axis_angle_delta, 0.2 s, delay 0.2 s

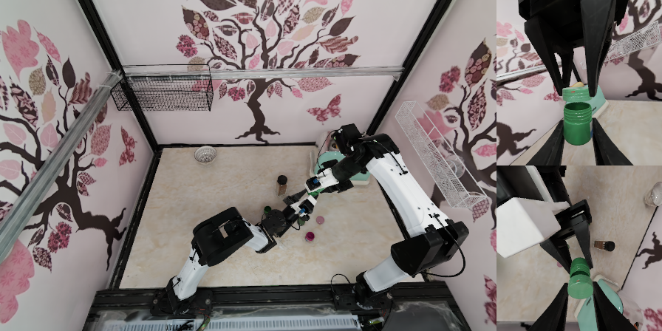R 290 -174 266, 13 35 -93, 89 37 27, 34. L 297 -153 215, 63 -74 25, -64 -67 -38, 32. Camera -125 74 890, 64 -1 -77, -2 -100 -1

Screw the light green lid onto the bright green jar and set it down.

right position: 0.4 0.5 -1.0; rotation: 0.04 0.71 0.70 0.3; gripper: 2.0
left position: 0.0 0.0 0.0; rotation: 0.67 0.47 0.58 0.1; gripper: 2.0
